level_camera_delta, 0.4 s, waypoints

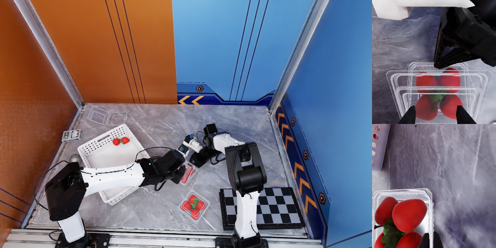R 14 886 485, -63 77 -4, 53 47 70, 5. L -37 825 429, 35 77 52, 81 3 -59, 44. Camera 920, -1 77 64, 100 1 0

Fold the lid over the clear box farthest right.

R500500500500500500496 L508491503501501497499
